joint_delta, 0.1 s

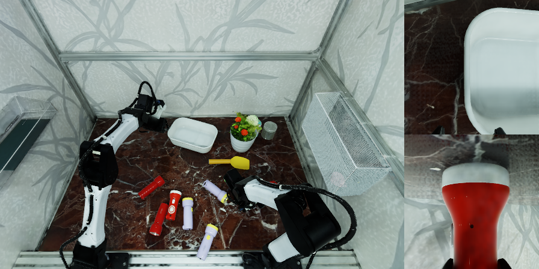R joints 27 87 36 -38 58 -92, 253 -334 77, 39 -75 -54, 88 47 -2, 32. L joints -13 136 122 -43 13 0, 567 129 116, 47 -35 -81, -36 -92 19, 38. Camera -119 -62 880, 64 0 -77, 0 -100 -1

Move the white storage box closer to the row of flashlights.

R500500500500500500524 L497512502512498498501
